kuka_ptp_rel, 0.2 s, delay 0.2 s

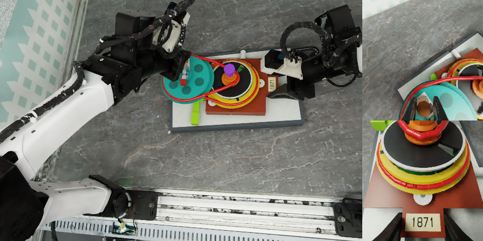R joints 18 107 58 -22 -45 -64, 312 -82 51, 0 74 -68, 100 -1 -1, 51. L joints -23 82 52 -16 8 8, 357 139 148, 59 -37 -71, -54 -84 -1, 18. Camera -1 3 712, 31 21 -93, 7 -98 -20

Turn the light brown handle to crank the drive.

R: PTP_REL {A1 -1.08, A2 -0.93, A3 0.57, A4 -3.53, A5 -0.41, A6 -1.96}
R: GRIP(72.4)
L: PTP_REL {A1 0.83, A2 -5.34, A3 1.01, A4 -6.01, A5 0.51, A6 0.62}
L: GRIP(34.2)
